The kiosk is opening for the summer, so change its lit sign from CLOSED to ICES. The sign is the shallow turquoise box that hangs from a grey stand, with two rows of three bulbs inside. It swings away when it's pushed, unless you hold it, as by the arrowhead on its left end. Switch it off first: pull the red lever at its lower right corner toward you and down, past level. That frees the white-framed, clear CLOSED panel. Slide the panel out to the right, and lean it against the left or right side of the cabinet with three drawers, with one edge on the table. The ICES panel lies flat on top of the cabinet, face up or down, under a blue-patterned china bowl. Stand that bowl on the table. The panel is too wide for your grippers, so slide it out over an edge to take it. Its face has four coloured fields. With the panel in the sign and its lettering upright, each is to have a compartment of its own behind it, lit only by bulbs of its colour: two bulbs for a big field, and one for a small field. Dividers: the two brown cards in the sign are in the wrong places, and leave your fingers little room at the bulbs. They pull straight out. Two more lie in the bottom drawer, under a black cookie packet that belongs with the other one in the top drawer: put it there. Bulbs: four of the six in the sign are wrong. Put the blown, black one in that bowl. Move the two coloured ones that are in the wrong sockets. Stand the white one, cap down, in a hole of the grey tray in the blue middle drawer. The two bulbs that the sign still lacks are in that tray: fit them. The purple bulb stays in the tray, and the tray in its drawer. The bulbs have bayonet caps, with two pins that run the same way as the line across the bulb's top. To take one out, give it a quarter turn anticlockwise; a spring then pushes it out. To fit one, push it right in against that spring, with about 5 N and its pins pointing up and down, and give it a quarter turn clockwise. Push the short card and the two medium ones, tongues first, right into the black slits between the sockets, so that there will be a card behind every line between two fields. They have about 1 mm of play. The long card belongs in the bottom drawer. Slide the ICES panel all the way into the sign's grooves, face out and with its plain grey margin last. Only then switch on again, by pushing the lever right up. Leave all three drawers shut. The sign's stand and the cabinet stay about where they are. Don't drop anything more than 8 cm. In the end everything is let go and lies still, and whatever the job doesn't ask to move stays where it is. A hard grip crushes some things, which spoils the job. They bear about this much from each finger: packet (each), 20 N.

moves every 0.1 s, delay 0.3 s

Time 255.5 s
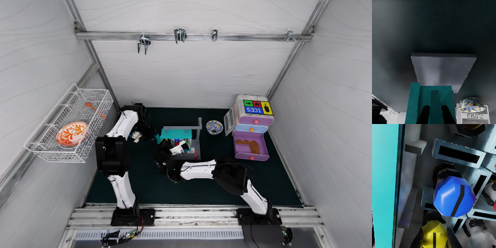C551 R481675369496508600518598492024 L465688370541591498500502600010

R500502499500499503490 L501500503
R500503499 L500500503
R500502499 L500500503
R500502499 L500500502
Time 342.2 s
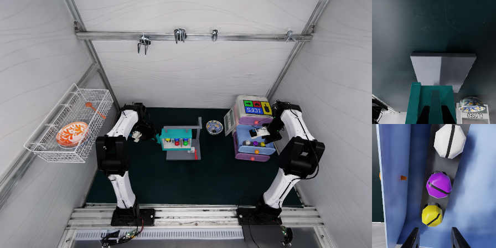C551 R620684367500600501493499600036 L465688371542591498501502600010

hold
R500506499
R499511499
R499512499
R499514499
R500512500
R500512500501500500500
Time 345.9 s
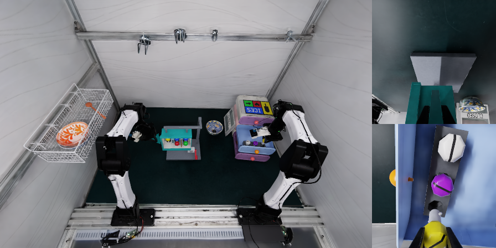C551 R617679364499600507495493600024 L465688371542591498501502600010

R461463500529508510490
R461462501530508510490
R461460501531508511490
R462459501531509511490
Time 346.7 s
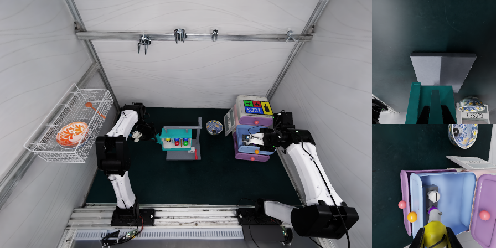C551 R592661353487583554508447584024 L465688371542591498501502600010

R472454504532514512490
R473454505531515513490
R474460506529516513490
R475461507528517514490
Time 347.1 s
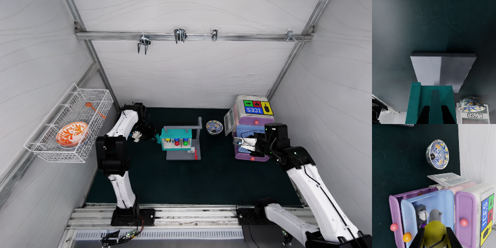C551 R576653349481563575514426566024 L465688371542591498501502600010

R474467508526518515490
R472471509525518516490
R478472510521517516490
R478478511518517517490
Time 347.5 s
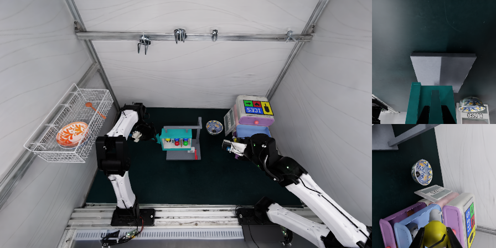C551 R564651347480549585519417552024 L465688371542591498501502600010

R476483510516516517490
R469490508514513517490
R479485507512511516490
R479486507512511517490
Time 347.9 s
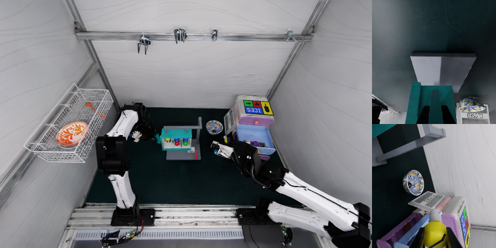C551 R552653348485536592527412539024 L465688371542591498501502600010

R475487506512511518490
R466495505511510518490
R474494505509509516490
R475493505509509517490
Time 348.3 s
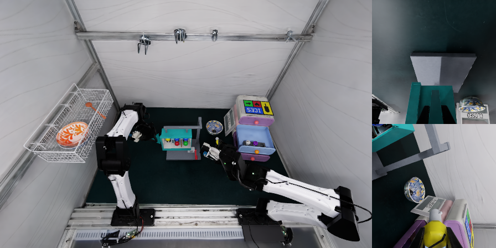C551 R543657349488529595533411532024 L465688371542591498501502600010

R473491505510509519490
R464496504510509518490
R471493504509508517490
R470489504509508518490
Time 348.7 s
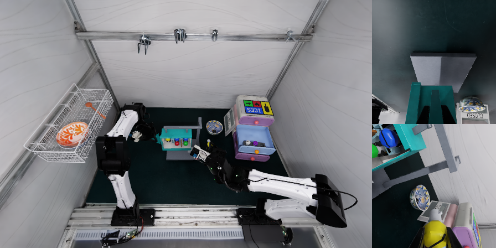C551 R533663349490526596538412528024 L465688371542591498501502600010

R467484505510508521490
R460488505510508521490
R468488504509507519490
R469488504509508519490
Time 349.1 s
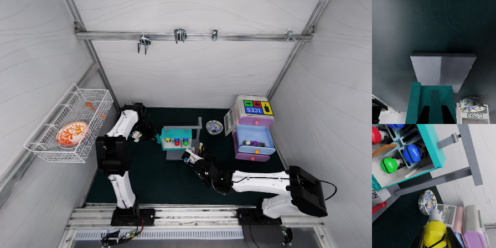C551 R524671350492523597541412524024 L465688371542591498501502600010

R466488504509508520490
R458492504509508520490
R467492502507507518490
R469494501507507517490
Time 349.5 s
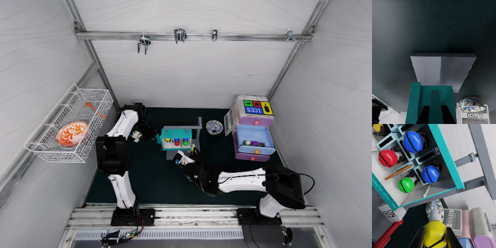C551 R514676350494518598547414519024 L465688371542591498501502600010

R467493502508508518490
R459498502508508519490
R468498501507507516490
R470499500506507516490
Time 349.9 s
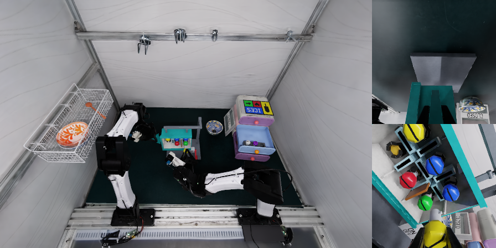C551 R505680351495515599551416516024 L465688371542591498501502600010

R468497501507508517490
R464499501507507517490
R466503500506507515490
R473502501505506513490
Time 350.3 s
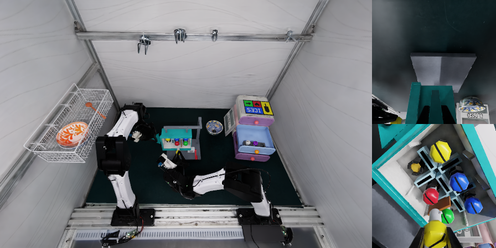C551 R494685351497511599557418511024 L465688371542591498501502600010

R478497502505506513490
R486492507505505512490
R492491510504505510490
R495490511503505509490
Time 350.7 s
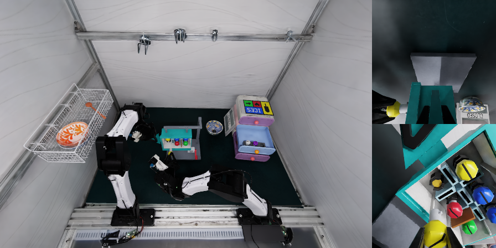C551 R484691352499508600562422507024 L465688371542591498501502600010

R496489512503504508490
R498490513503504508490
R499492514502504507490
R497493513502503507490
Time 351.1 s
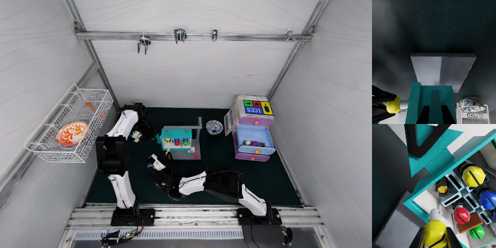C551 R481691354500506600565424505024 L465688371542591498501502600010

R496492513502502507490
R495493510502502507490
R495494508502502506490
R495493505502502507490
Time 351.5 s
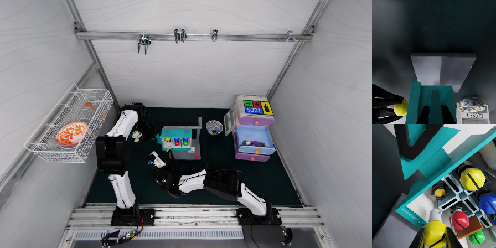C551 R482690357501506600565424504024 L465688371542591498501502600010

R495493504502501507490
R496492504502502507490
R496492504502502507490
R497493503502502506490
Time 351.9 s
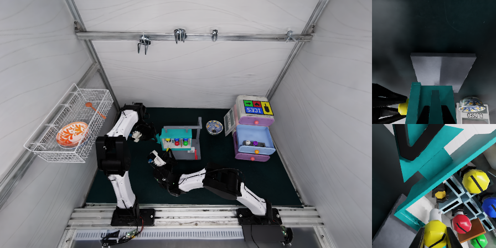C551 R482691358501506600565424504024 L465688371542591498501502600010

R500495502501502504490
R502498501501502503490
R502500501
hold
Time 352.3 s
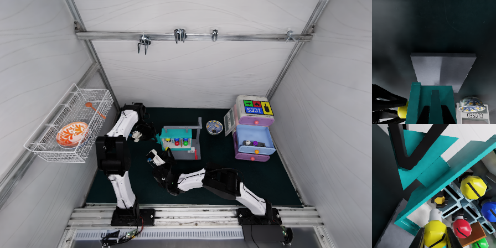C551 R480689359501505600568427503024 L465688371542591498501502600010

hold
hold
hold
hold
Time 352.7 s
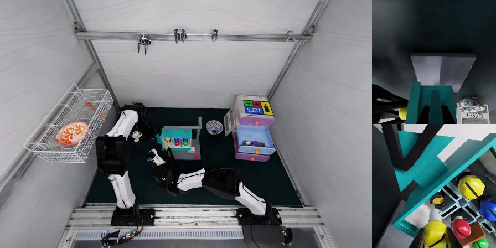C551 R480689359502504600569428501024 L465688371542591498501502600010

hold
R500499502
R500498504
R500498505500499499490
R500498506
R499498506
R498497506500497499490
